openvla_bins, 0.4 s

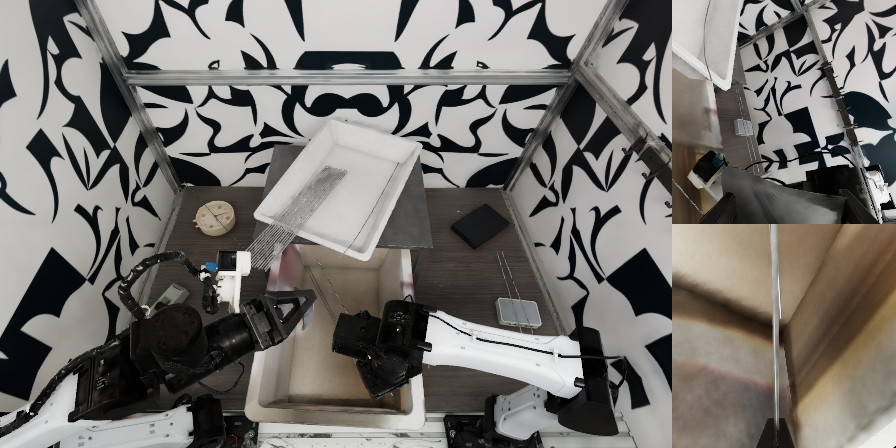R 95 306 687, 2 64 77, 91 -32 25, 2. L -55 117 532, 80 -34 49, 39 -33 -86, 61. Camera 903, 1 -61 -79

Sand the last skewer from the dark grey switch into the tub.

119 142 152 134 129 135 0 128 128 128 128 128 128 160
